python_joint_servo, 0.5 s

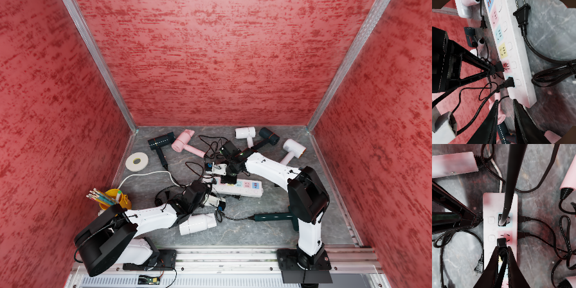R joints 39 114 87 -44 -12 -43, 326 8 88, 12 35 -93, 99 -11 9, 14. L joints -45 80 26 20 -12 82, 280 74 91, 71 -41 -56, -48 30 -83, 26. Camera -90 44 877, 62 0 -78, 0 -100 0
right.servo_j([0.687, 1.992, 1.525, -0.770, -0.207, -0.747])
right.gripper.move(0.014)
left.servo_j([-0.778, 1.401, 0.449, 0.342, -0.210, 1.429])
left.gripper.move(0.026)

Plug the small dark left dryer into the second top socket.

right.servo_j([0.688, 1.992, 1.518, -0.757, -0.185, -0.731])
right.gripper.move(0.000)
left.servo_j([-0.774, 1.399, 0.448, 0.310, -0.186, 1.433])
